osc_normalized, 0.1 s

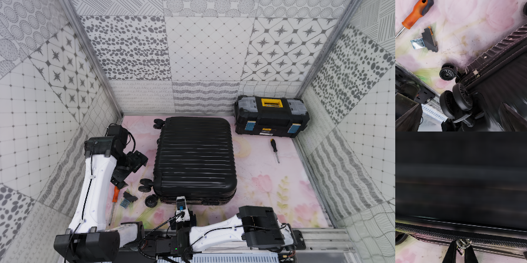R 122 116 97, 92 11 -37, 12 -99 0, 8. L 203 302 230, 11 -9 -99, 79 -60 15, 90. Camera -106 62 887, 62 -1 -78, -1 -100 1

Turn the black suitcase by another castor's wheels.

[0.000, -0.002, 0.000, 0.000, 0.000, 0.000, 1.00, -0.012, -0.038, -0.008, -0.008, 0.026, 0.126, -0.94]
